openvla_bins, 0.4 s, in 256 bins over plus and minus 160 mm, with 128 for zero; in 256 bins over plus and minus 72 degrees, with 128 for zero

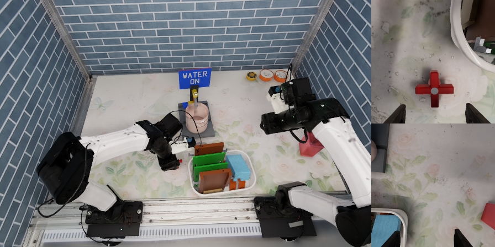R 302 3 748, -8 13 99, 98 -17 10, 59. L -52 144 844, 27 49 83, 29 78 -55, 69. Camera 836, -2 -57 -82

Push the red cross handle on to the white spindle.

128 128 128 128 128 128 163 137 131 141 130 130 128 191
